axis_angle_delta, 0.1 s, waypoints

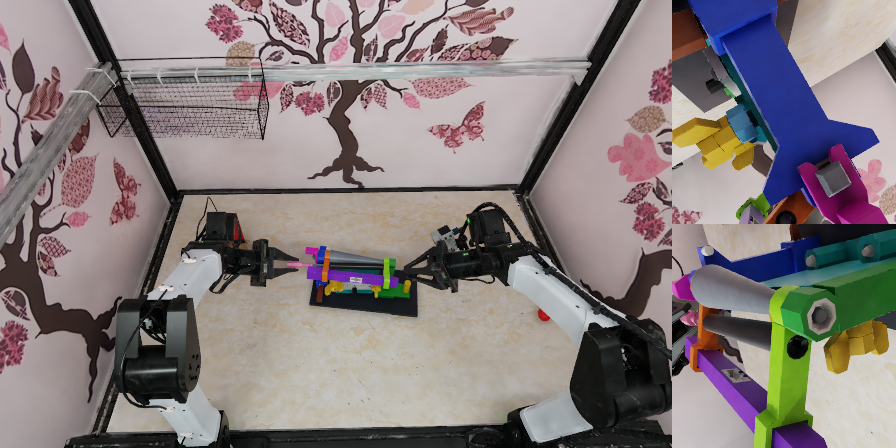R 318 -114 186, 18 84 -51, -22 -47 -85, 20. L 364 157 157, 22 -86 -46, 86 -5 50, 16. Camera -126 64 894, 64 -1 -77, -3 -100 0

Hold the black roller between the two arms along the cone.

right position: 0.0 0.0 -0.1; rotation: -0.81 0.54 -0.24 0.6; gripper: 1.9
left position: -0.1 -0.3 -0.3; rotation: 0.47 -0.75 0.46 0.8; gripper: 0.0
